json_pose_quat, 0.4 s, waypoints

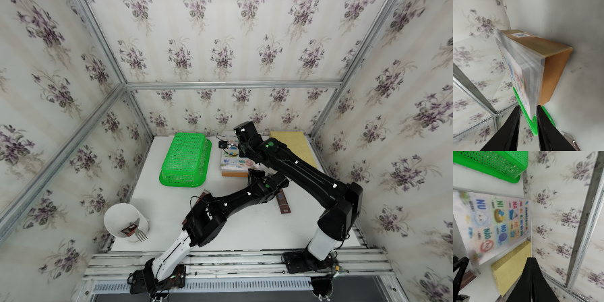R 444 -83 276, 82 -1 -57, 57 -8 82, 2. L 377 -117 114, 87 17 -46, -48 10 -87, 23. Camera -40 43 786, 65 -6 -76, -10 -99 0
{"right": {"position": [0.444, -0.083, 0.276], "rotation": [0.314, 0.653, 0.601, 0.337], "gripper": 0.002}, "left": {"position": [0.377, -0.117, 0.114], "rotation": [0.433, -0.604, 0.603, -0.290], "gripper": 0.023}}

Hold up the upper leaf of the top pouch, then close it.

{"right": {"position": [0.444, -0.082, 0.276], "rotation": [0.313, 0.653, 0.601, 0.337], "gripper": 0.000}, "left": {"position": [0.371, -0.115, 0.128], "rotation": [0.430, -0.606, 0.600, -0.297], "gripper": 0.024}}
